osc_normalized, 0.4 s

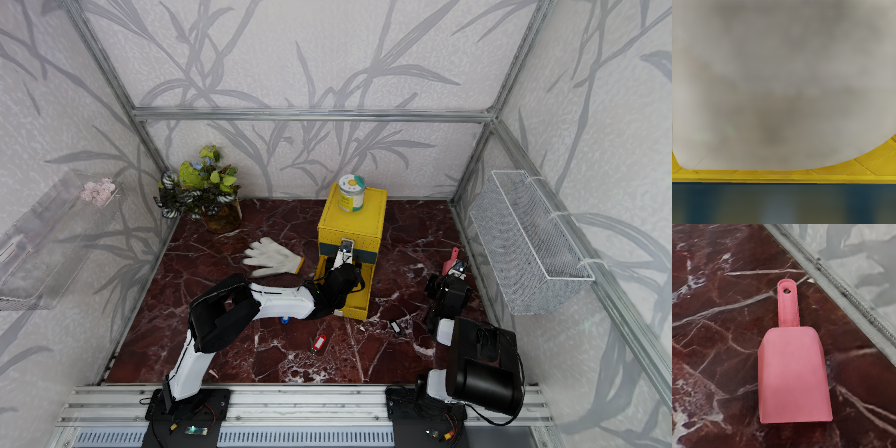R 322 -430 74, 80 -41 -44, -46 -89 0, 76. L 382 -107 111, 92 -20 -33, -22 -98 -1, 59. Camera -122 -65 887, 64 -1 -77, 0 -100 1

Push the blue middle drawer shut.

[-0.005, -0.001, -0.005, 0.000, 0.002, -0.004, -0.67, 0.000, 0.000, -0.001, 0.000, 0.000, 0.004, -0.32]
